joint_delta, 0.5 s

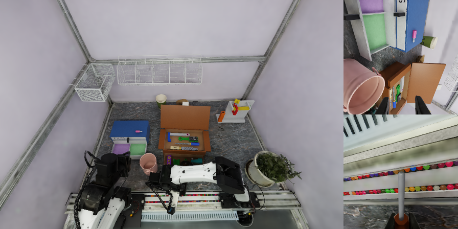R joints 82 117 86 -73 -2 -83, 42 15 41, -7 -24 -97, 27 93 -25, 15. L joints -11 19 42 -59 -2 -98, 167 271 215, 79 -14 -60, 60 1 80, 30. Camera -115 52 888, 63 0 -77, -1 -100 -1

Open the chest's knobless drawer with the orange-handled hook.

R499388358702526503485 L500500500500500500499
